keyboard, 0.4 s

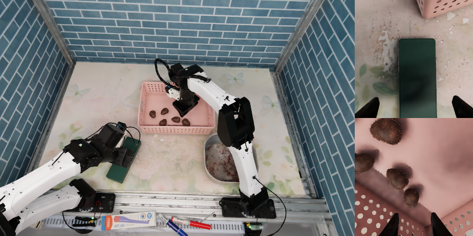R 53 795 523, -1 100 2, 70 -1 71, 41. L -205 797 329, 16 90 41, 94 -2 -34, 92. Camera 877, 2 85 53, 100 -2 0

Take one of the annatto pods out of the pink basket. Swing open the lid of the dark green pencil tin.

R> x1
